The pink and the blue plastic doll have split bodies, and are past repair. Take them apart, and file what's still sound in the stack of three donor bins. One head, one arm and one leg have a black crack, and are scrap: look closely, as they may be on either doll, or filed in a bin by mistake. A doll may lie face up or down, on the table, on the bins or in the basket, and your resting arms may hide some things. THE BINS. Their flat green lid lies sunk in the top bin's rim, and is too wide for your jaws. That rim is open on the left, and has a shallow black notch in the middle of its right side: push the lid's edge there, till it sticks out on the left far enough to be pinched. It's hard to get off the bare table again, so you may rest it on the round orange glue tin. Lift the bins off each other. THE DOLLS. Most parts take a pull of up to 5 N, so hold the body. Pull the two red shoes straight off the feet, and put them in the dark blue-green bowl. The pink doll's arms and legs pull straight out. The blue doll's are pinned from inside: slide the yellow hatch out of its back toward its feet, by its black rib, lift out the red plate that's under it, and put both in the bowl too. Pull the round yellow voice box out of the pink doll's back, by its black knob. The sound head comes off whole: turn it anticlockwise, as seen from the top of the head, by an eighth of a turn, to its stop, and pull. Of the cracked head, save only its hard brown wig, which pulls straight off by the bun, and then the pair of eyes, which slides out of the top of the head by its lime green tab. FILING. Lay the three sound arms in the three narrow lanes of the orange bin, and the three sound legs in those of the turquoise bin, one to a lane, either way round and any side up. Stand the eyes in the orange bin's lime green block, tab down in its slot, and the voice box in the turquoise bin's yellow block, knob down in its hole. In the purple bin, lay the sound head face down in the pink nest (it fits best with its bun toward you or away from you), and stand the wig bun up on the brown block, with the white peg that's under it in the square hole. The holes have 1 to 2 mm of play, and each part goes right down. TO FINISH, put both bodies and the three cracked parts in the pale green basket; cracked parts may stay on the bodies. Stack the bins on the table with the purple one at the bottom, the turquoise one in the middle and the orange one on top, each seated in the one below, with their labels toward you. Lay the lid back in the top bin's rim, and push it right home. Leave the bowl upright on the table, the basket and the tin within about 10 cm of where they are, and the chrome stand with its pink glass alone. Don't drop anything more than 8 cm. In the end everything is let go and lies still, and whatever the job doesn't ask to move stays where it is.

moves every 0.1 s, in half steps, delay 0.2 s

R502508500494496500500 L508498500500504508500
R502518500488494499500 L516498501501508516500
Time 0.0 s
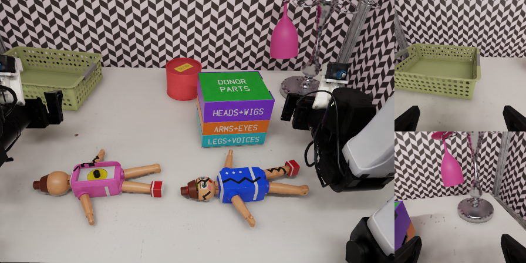C541 R568591388510506599599502490094 L412595385496514599600499505094

R516514499484494501500 L538496500503516528500
R530502499482494501500 L558494501504524540500
R536486500480494503500 L586492500508534552494
R532480501476494503500 L600490501511542561494
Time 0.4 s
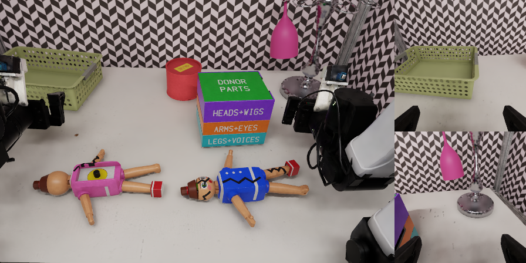C541 R571594387509513599600501491094 L416595385500514599600509499094

R516480503470490505500 L616488499517548567490
R506488498464490506500 L622484500523550571493
R494496494456488506494 L626478502531552573489
R484502489450488506494 L628472506537552572492
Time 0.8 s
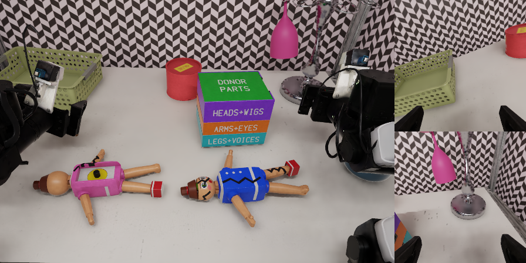C541 R576586388508520598600503491094 L432596384519514597590537477082

R473504485446488508495 L628468508543552570489
R465504480442488507500 L630470504545552568493
R451506476438486507500 L630472502549552566489
R437504473436484509500 L628476500553552564492
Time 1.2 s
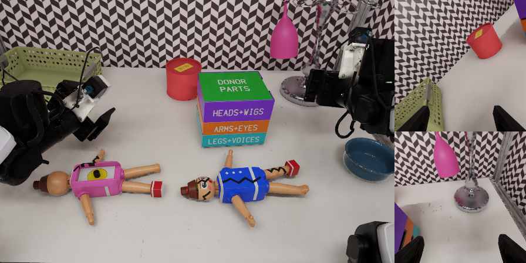C541 R574582388503540592600504495087 L452595384541512590562569463068

R427508471432484509495 L628478500555552561489
R423516467427484511495 L628480498557552557493
R420518464425486511495 L624478496558548551493
R416514462425486511500 L620482495556546547500
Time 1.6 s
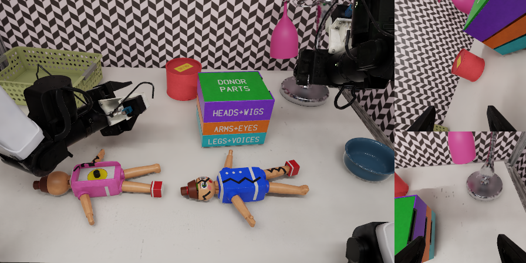C541 R563578388493563577600506504083 L472594385561508579528591469054

R413508468429488511500 L602486495548538536500
R413504470434488509500 L586492498541532530500
R427504475446490508500 L560498497529522521500
R437504477454492506500 L542502498519516515500
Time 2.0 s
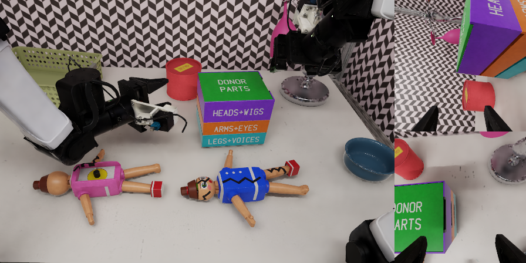C541 R550577389486581557599511509081 L487591385574503567507599488051

R459506476466496504500 L526502495512512509500
R471502481474498505500 L518502497506508504500
R485502479482500503500 L514502499502506502500
R491500486488500503500 L512502499
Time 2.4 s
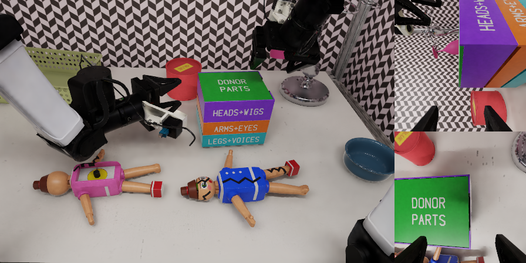C541 R541577389481590539598515512081 L492590385578502562499600498051

R493500488492500504500 L512502499
R492498492494500504500 L512502499
R492498494 L510502500
R492496494 L506502500
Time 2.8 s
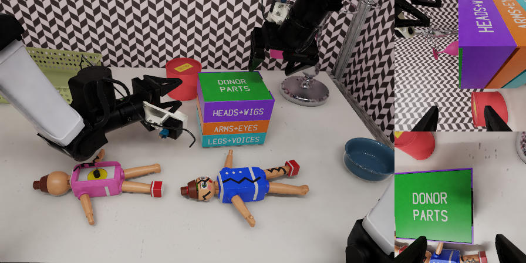C541 R540578387481591536598516511081 L493590385579502562499600498051

R494496496
R494498498
hold
hold
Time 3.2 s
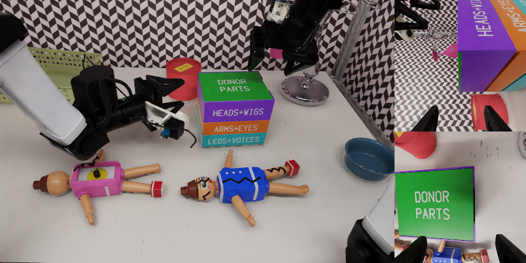C541 R539577387480592535598517511081 L494591385580502561499600498051

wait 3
R500502508504500500500 L502502502
R499506516506498500500 L504502504
R501520524 L512502509500498500500
R503532530 L515500513
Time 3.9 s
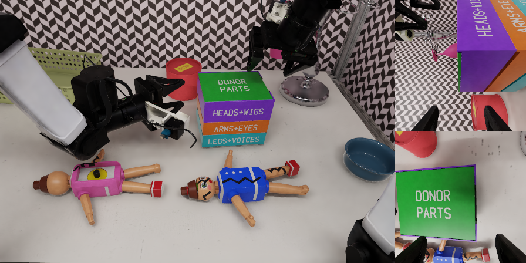C541 R539577387480592534598518511081 L494591385580502561499600498051

R506546534 L519500515
R507554532 L517502517
R513556531500496498500 L517504519498494502500
R517554529498498498500 L517506519498494502500
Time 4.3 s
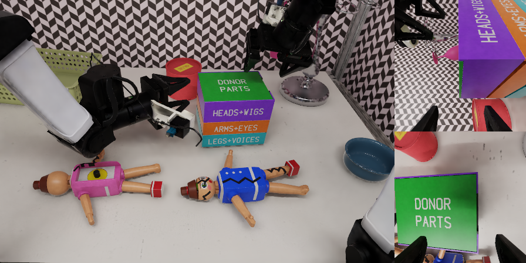C541 R538581391479591535598518511081 L498590386580501559499600499051

R511540521 L517504519498494502500
R501530512 L517504519
R494518504 L511504517
R490514500 L507504512
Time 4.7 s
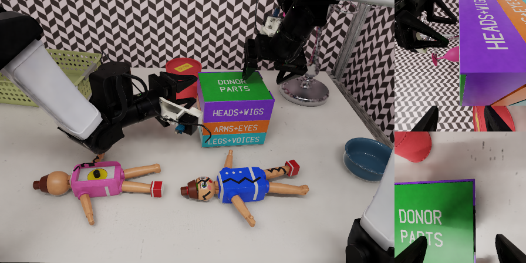C541 R539587394479592534598518511081 L502590389580502560499600498051

R490516498 L502504508
R486516497 L498506506
R486518497 L496504506
R488518497 L496504506
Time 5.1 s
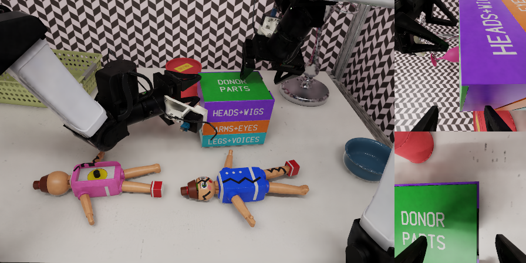C541 R537587394478591534598518512081 L503590390580502560499600498051

R494518498 L496502506
R498518500 L498502504
R504518500 L498502504
R506518500
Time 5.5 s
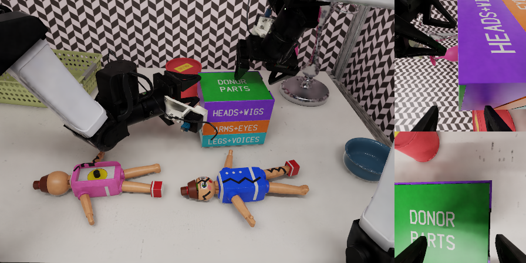C541 R534587393477591534597519513081 L503591390579503561498600498051

R508518500
R508518500
R506518500
R506514500
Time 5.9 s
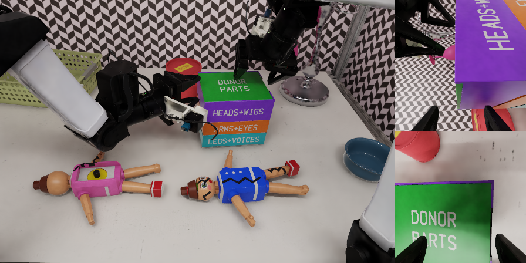C541 R534587393477591534597519513081 L503591390579503562498600497051

R504508502
R502504502
hold
hold
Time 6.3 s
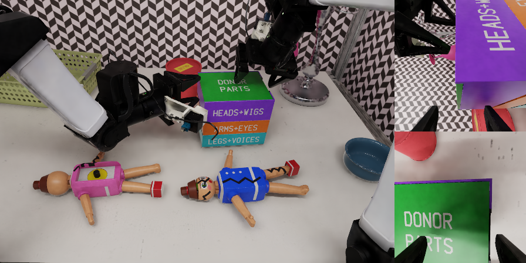C541 R535589394479592534598518512081 L503591390579503562498600497051

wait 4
R496500500
R494500500
R492500500
R492498500
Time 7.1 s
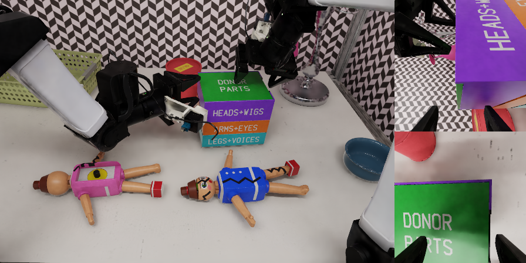C541 R534589394479592534598518512081 L503591390579503562498600497051

R492496500
R492494500
R490494500
R490494502
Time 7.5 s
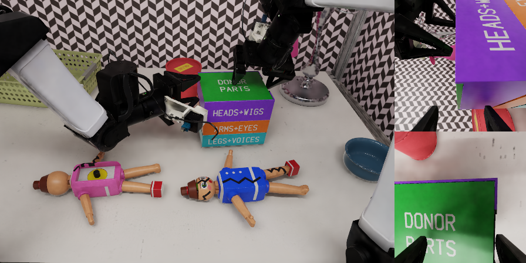C541 R533590393480592534598517512081 L503591390579503562498600497051

R486494499
R482494499
R478494499
R476492499
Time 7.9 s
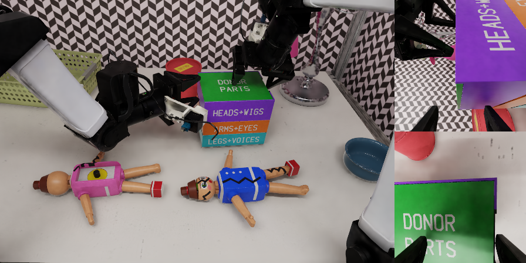C541 R533590393482592534598515511081 L503591390579503562498600497051

R472492499500496506500
R468492499500496506500
R464490496500496508500
R460490496500496508500
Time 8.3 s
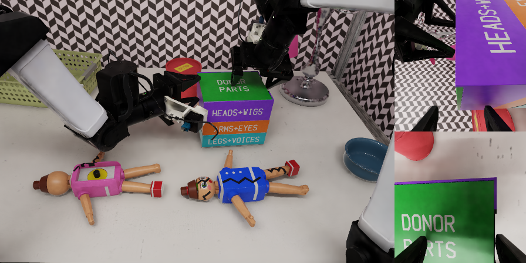C541 R533590393484593535599513510081 L503591390579503562498600497051

R458488496502494510500
R454486496499494512500
R450486496499492512500
R446486496499492512500
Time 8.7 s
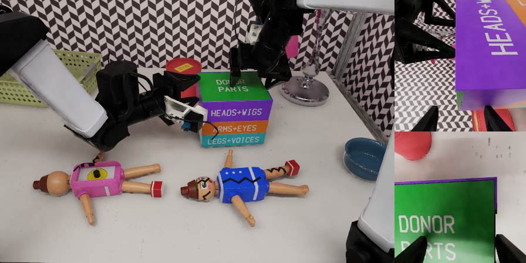C541 R532591393486593535599511508081 L502591391578503562498600497051

R444486495499490512500 L502498496
R444488495499488514500 L504498496
R446488494499488514500 L506498494
R448488494499486516500 L506498494
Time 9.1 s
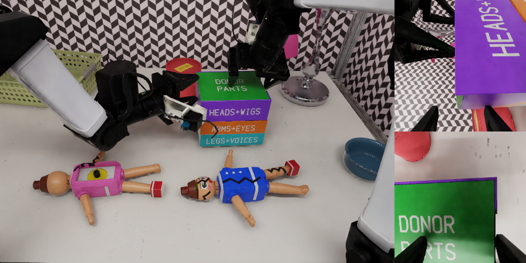C541 R532590393488593535599510507081 L502591391578503563498600497051

R448488494499486516500 L506498494
R448488494499486516500 L506498494
R448488494499486516500 L506498494
R448488494499486516500 L506498494
R448488494499486516500 L506498494
R448488494499486516500 L506498492
R450488494499486516500 L506498492
R454488494499484516500 L506498494
R462488496499484516500 L506498494
R472488497499484516500 L506498494
R480486497499484516500 L506498494
R488486499499484516500 L506498494
R496486500499488514500 L506498494
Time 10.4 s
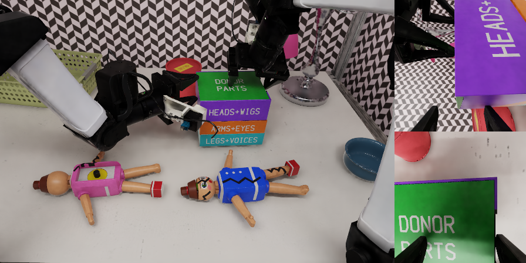C541 R531590393487593535599511507081 L502591391578503563498600498051

R504484502501490512500 L504498494
R504484500502490510500 L504498496
R506484500502492510500 L502498496
R504484500504494508500
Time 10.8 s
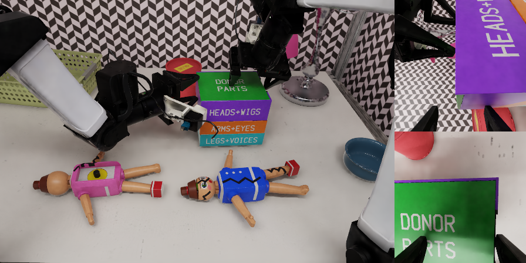C541 R532590393483593533599514510081 L502591391578503562498600498051

R502484500504494506500
R502484500504494504500
R502482500504496504500
R500482500504496504500
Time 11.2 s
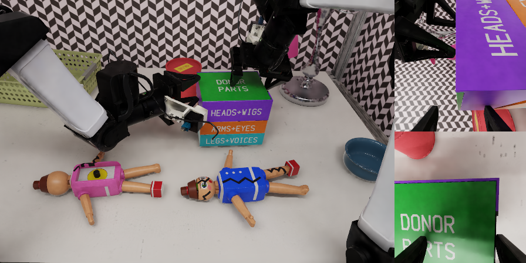C541 R532591393482593533598515511081 L503591391578503562498600498051

R502482500504496504500
R500482500504496504500
R500482500
R500484500
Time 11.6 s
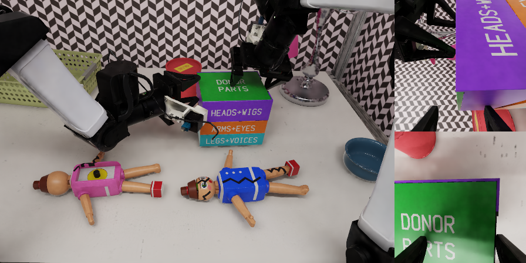C541 R532591393481593532598516512081 L503591390579503562498600498051

R500484500
R500488500
R500494500
hold
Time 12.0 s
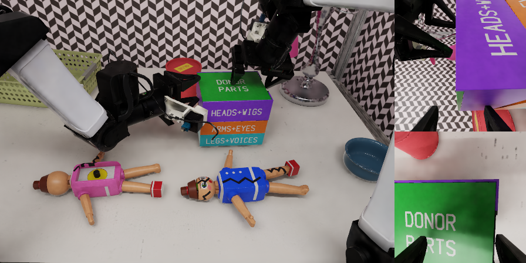C541 R532589393479592534598517513081 L503591390579503562498600498051

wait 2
R500500502
R498500502
R496500502
R492500500
R490500500
R488500499
R488500501
R484500501
R480500501
R478500501
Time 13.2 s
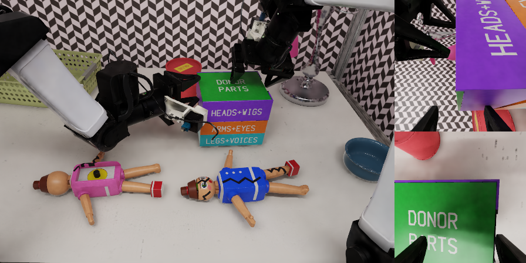C541 R532589393479592534598517514081 L503591390579503562498600498051

R478502501
R478504501
R478506501
R476508501
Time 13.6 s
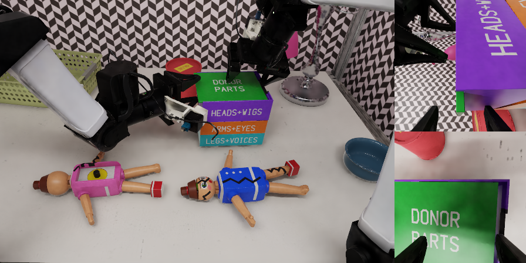C541 R529588392478591534597518514081 L503591390579503562498600498051

R476508501
R478510503
R484510505498506498500
R488514505498506498500
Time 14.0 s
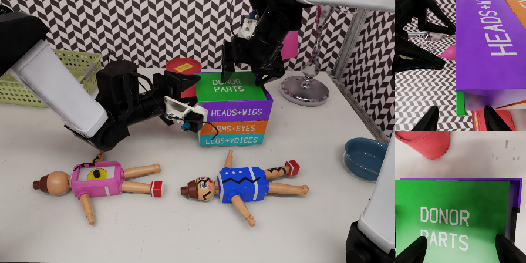C541 R526587392477591534597519515081 L503591390579503562498600498051

R492514506498504496500
R492516506498504496500
R494516506
R494516508
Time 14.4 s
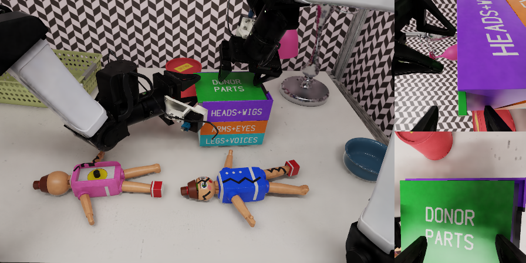C541 R525587391477591535597519514081 L503590390579503562498600498051

R496516508 L500504500
R496516508
R496514506 L500504500
R496512506 L500504500
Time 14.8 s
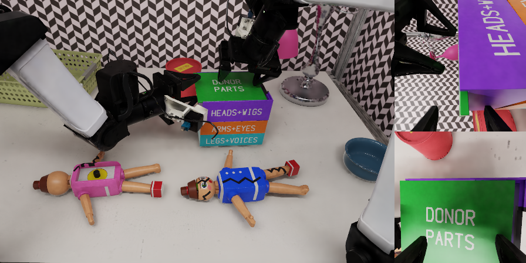C541 R524587392478591535597518514081 L503590390579503562498600498051

R498508504 L500504500
R498508502
R500508500
R500506500
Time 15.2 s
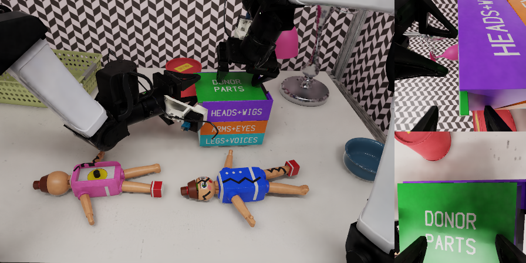C541 R524588392479591535598517513081 L503590390579503562498600498051

R500506500
R500506498
R500506498
R500506498
R500506498
R500506498
R500506498
R500506498
R502502496
R502498494496498498500
R504490498
R508482500498498500500
R520482499
R528484495
R538484498
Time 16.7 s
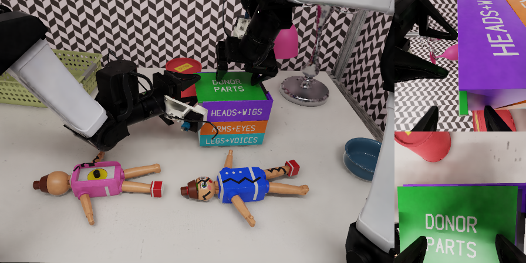C541 R524588393480592534598517513081 L503590390579503562498600498051

R548484500
R544488498502502498500
R530492491
R513496485
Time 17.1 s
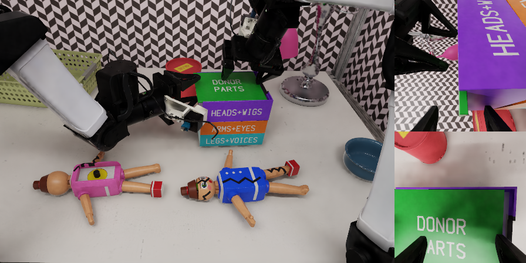C541 R529588395480592535598517511081 L503590390579503562498600498051

R508492490
R508488492
R510490490
R510488490
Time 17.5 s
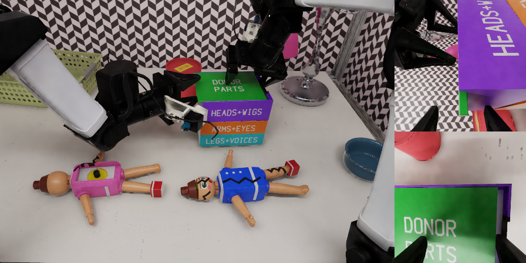C541 R529591394479592533598518512081 L503590390579503562498600498051

R513486489502498498500
R515486489
R515486489
R513484489
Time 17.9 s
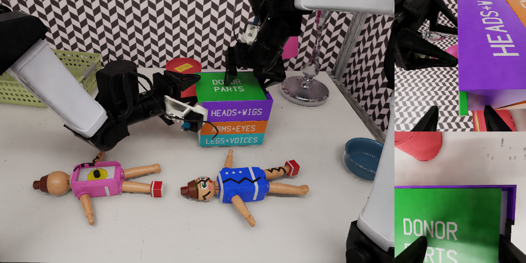C541 R529591394479592533598518512081 L503590390579503562498600498051

R511484488502500498500
R505486486
R499486486
R493486486
R491486486
R487486485
R481486485
R479486485
R477486485
R479486487
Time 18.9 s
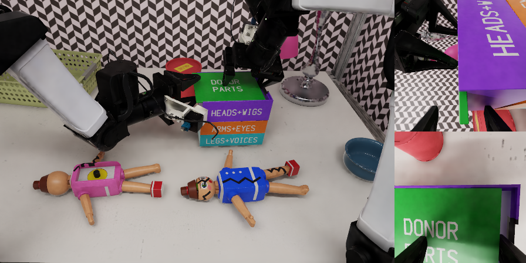C541 R527591394480592534598517513081 L503590390579503562498600498051

R480486489
R484486491
R486486493
R490486494
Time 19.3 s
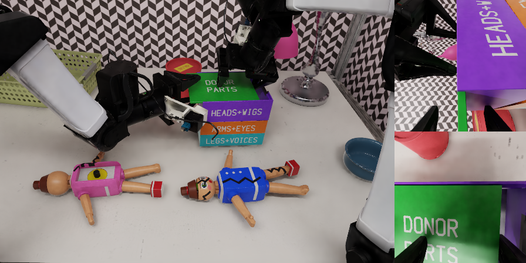C541 R524591393480592534598517513081 L503591390579503562498600498051

R492486496
R492486496
R494486496
R494486496
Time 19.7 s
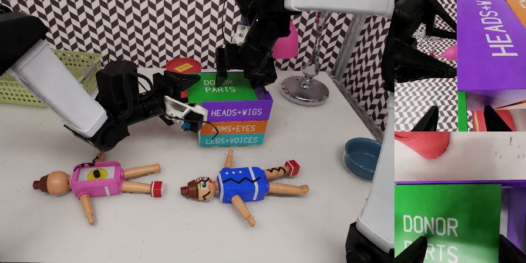C541 R524591393480592534598517513081 L503591390579503562498600498051

R494486498
R496488500
R500490500
R502494500
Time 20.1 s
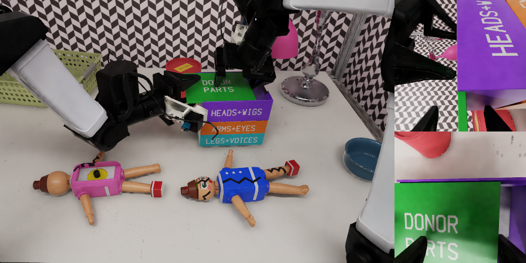C541 R523590392480592534598517512081 L503591390579503562498600498051

R502496500
R502496502
R502496502
R502496502
R502496502
R502496502
R500496502
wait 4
L498500500502502498500
L496498498
L490500500502502498488
L484500501500502500488
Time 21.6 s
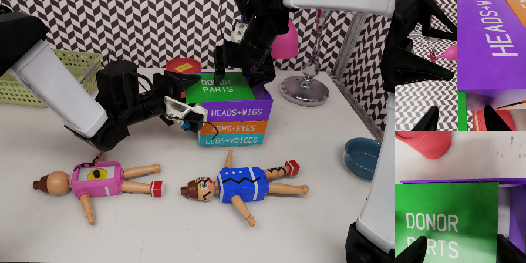C541 R523590392480592534598517512081 L503591390579502562499600498051

L484500501500502500490
L484500501
L486496503500500500463
L490494504500502500465
